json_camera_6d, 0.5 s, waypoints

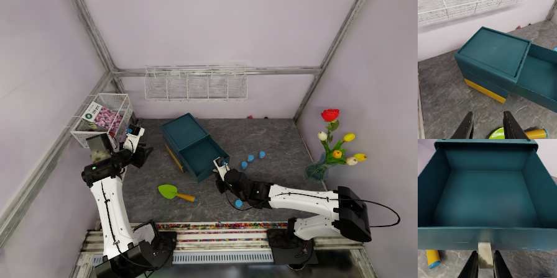R 38 154 775, -52 -25 82, 81 -46 37, 14. L -249 35 687, 40 -28 87, 89 36 -29, 34. Camera 891, 1 -62 -78
{"right": {"position": [0.038, 0.154, 0.775], "rotation": [-0.290, -0.850, -0.440, 0.806, -0.465, 0.366], "gripper": 0.014}, "left": {"position": [-0.249, 0.035, 0.687], "rotation": [0.235, -0.890, -0.391, 0.886, 0.362, -0.290], "gripper": 0.034}}

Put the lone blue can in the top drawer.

{"right": {"position": [0.038, 0.152, 0.774], "rotation": [-0.284, -0.851, -0.443, 0.813, -0.458, 0.359], "gripper": 0.034}, "left": {"position": [-0.249, 0.035, 0.687], "rotation": [0.235, -0.890, -0.391, 0.886, 0.362, -0.290], "gripper": 0.034}}
